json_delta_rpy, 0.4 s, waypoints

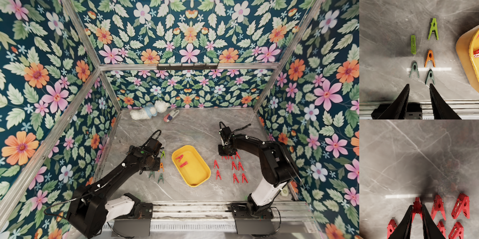R 320 -225 24, 19 -2 -98, -3 -100 2, 19. L 203 215 103, 19 -1 -98, -2 -100 0, 37. Camera -109 54 904, 63 1 -77, 0 -100 -1

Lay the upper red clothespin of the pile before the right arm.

{"right": {"position": {"x": 6.7, "y": 2.5, "z": -2.1}, "rotation": {"roll": 0.6, "pitch": 0.1, "yaw": 0.0}, "grip": 0.38}, "left": {"position": {"x": -0.2, "y": 0.0, "z": 0.6}, "rotation": {"roll": 0.0, "pitch": -0.3, "yaw": -0.2}, "grip": 0.41}}
